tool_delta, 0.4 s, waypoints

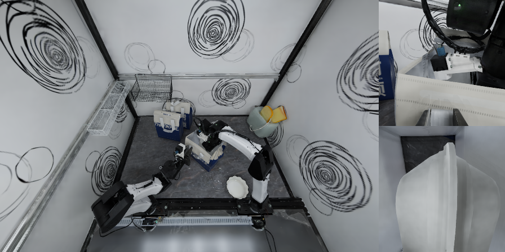R 133 738 419, -2 99 10, 74 -6 68, 39. L 2 666 378, 54 -6 84, 83 -12 -54, 22. Camera 901, 0 77 64, 100 0 0

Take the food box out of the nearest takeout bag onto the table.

R496493478502500500488 L500500500500500500490
